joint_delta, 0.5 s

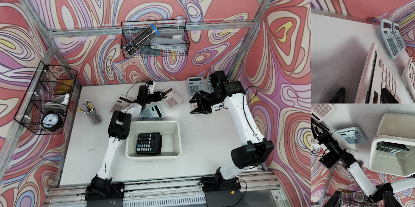R joints 7 92 102 -82 -35 103, 315 -170 288, 19 59 -78, -98 7 -18, 48. L joints -23 156 118 14 33 -32, 598 -43 35, 50 -79 -35, -45 -58 67, 43. Camera -128 24 997, 56 -2 -83, -6 -100 -2

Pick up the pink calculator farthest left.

R500500500500500500499 L501500497496497495457
